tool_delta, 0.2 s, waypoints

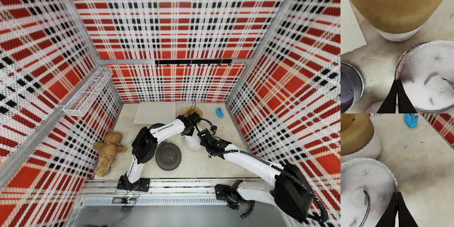R 266 689 325, 25 74 62, 92 2 -39, 4. L 118 689 391, 14 93 34, 92 0 -39, 3. Camera 796, 0 77 64, 100 1 0

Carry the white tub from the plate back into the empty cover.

R497499505499499500496 L498500506499499500497
